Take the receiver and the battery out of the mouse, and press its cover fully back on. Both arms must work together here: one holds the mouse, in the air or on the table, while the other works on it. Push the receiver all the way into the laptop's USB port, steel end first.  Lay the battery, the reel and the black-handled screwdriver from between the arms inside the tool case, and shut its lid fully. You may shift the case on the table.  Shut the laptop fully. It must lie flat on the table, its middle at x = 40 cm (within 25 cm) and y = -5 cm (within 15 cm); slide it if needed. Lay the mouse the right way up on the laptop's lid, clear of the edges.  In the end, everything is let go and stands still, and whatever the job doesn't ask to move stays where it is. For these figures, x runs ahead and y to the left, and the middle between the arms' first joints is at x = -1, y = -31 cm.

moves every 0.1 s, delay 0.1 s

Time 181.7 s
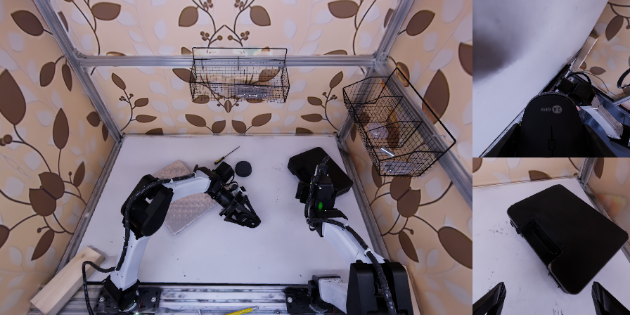C550 R571690374527556578595499468084 L509701343574545450559421517058

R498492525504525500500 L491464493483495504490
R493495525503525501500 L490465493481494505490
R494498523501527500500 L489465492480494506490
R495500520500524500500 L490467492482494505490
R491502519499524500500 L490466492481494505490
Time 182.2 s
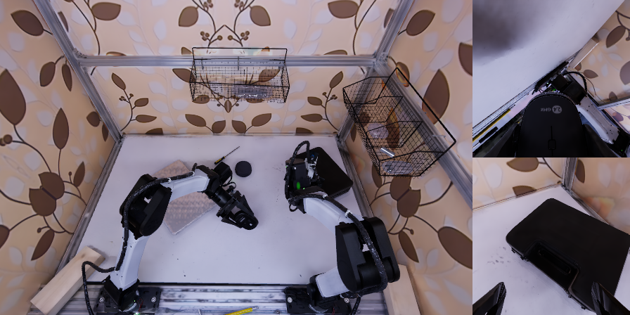C550 R564688387545554571584501446084 L506699342573543447565433536058

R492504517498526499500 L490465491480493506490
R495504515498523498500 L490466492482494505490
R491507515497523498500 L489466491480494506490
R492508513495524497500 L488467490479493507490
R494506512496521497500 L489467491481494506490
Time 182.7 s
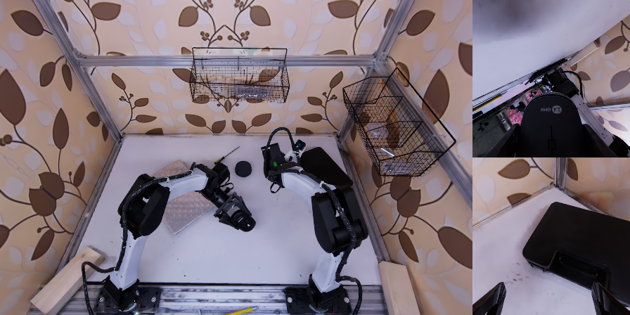C550 R556687399558555560569504428085 L504697340572541444568448551058

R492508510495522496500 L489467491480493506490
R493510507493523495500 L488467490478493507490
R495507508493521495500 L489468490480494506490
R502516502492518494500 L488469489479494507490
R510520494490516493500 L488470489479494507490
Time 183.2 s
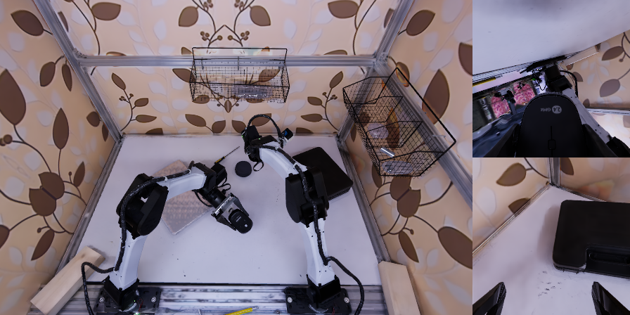C550 R547688413568557547551509415085 L502695338572538442569466563058

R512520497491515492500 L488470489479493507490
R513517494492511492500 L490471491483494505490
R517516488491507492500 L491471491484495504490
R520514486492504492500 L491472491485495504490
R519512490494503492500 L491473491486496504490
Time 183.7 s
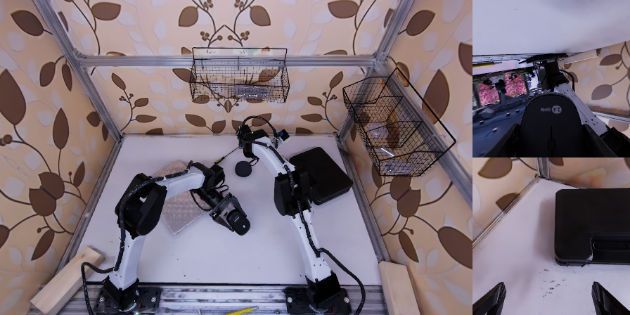C550 R546694415572559537541506409085 L500693337572535440568481571058

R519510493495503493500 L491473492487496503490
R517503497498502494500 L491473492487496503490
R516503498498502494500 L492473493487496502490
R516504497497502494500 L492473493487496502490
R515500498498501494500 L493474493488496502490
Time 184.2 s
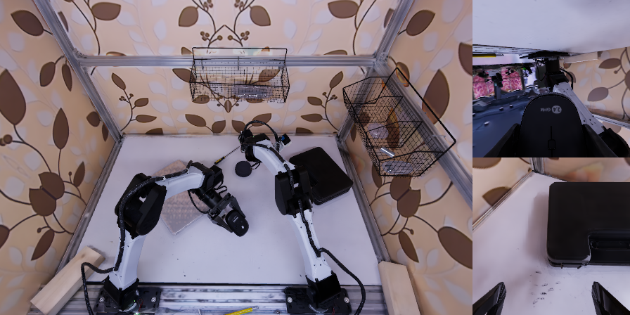C550 R549700414574559534540503408085 L499693336571534439567490573057

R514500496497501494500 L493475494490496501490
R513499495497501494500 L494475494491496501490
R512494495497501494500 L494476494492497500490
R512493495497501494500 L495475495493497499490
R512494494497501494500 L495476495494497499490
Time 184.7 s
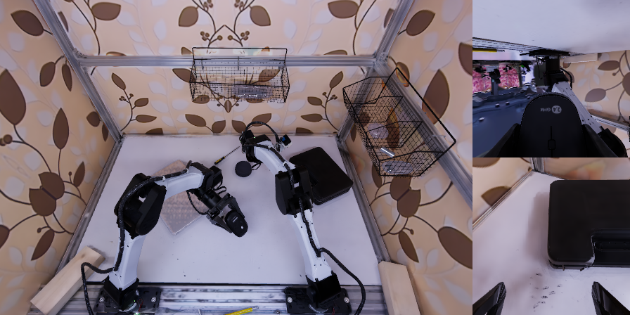C550 R549701415574558534540504408085 L498692336572533438566495575057

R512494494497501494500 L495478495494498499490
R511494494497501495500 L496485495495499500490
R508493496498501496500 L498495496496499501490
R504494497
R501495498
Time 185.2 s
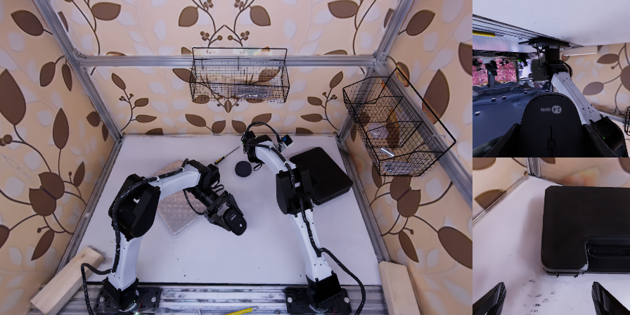C550 R552701414577556532539500408085 L497686334574528439565498576057

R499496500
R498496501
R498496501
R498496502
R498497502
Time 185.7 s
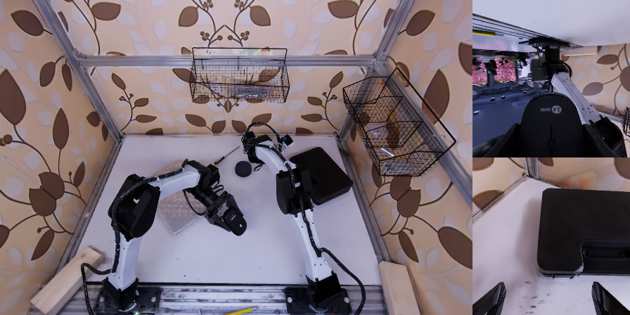C550 R553700413577555531539498408085 L497686334574528439564498577057

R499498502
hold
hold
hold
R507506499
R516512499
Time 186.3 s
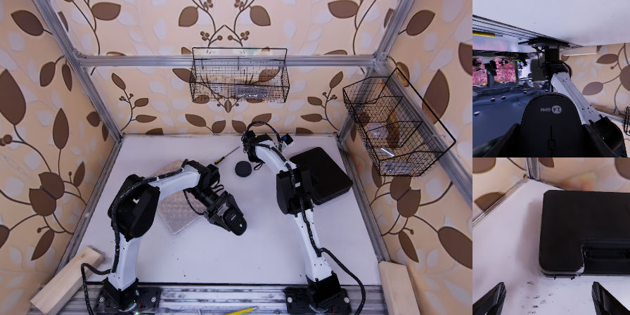C550 R553700414577555532539499408085 L497686335574529439564497577057

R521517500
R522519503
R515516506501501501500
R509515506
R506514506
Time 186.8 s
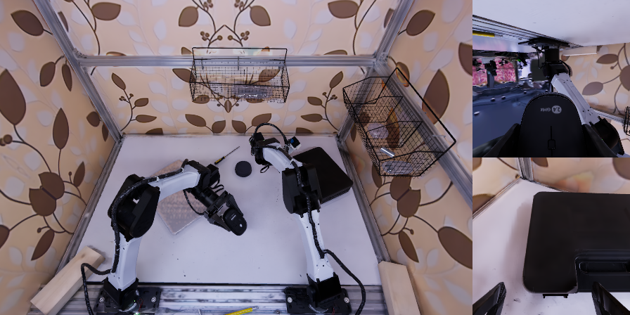C550 R560703413578555531537499407085 L497686335574529439564497577057

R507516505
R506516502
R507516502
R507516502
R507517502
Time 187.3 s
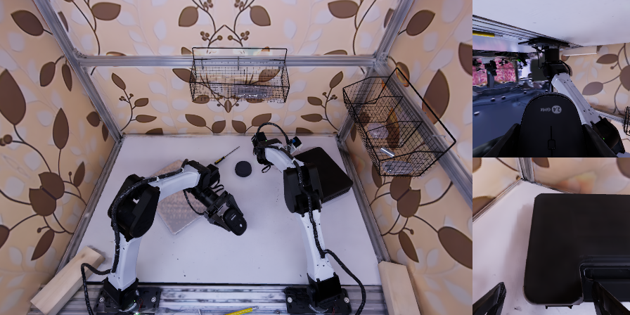C550 R562704415578554532537500407085 L497686335574529439564497577057

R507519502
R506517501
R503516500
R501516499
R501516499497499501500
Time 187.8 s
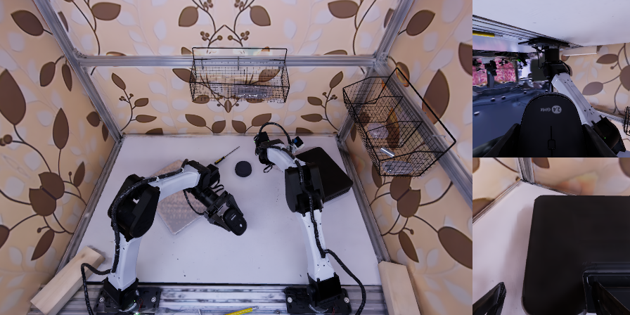C550 R564705416578554532537501407085 L497686335574529439564497577057

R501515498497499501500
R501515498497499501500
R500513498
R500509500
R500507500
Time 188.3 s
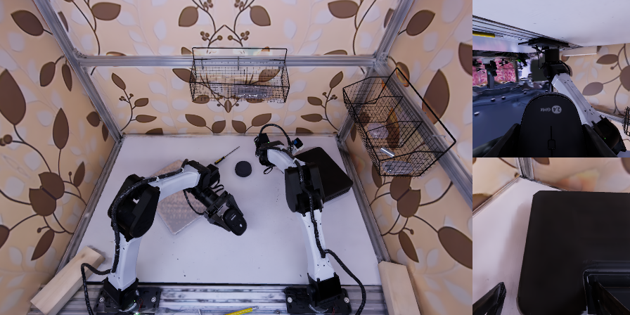C550 R564707415578555532538499408085 L497686335574529439564497577057

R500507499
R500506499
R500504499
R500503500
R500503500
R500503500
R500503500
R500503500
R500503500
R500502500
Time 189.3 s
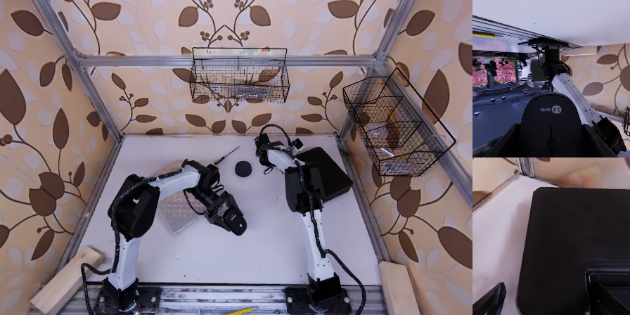C550 R564708415577556532538499408085 L497686335574529439564497577057

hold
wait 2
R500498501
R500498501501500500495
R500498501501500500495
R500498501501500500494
